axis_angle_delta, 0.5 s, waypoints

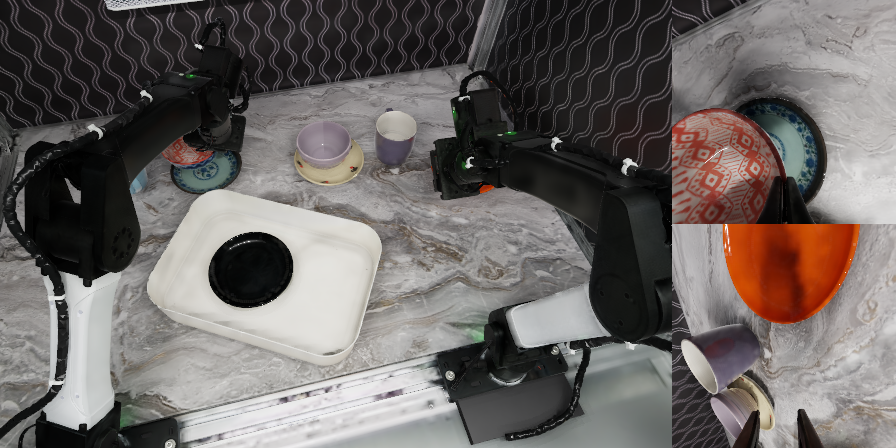R 338 -304 106, 59 1 -81, -81 3 -59, 26. L 514 90 101, 51 9 -85, -23 -94 -24, 4. Camera -128 1 723, 54 -13 -84, -23 -97 0

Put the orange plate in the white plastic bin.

right position: -1.9 -6.0 -2.5; rotation: -0.12 0.11 -0.99 10.0; gripper: 2.7
left position: 0.2 -0.6 -1.9; rotation: -0.84 -0.08 -0.54 1.1; gripper: 0.0
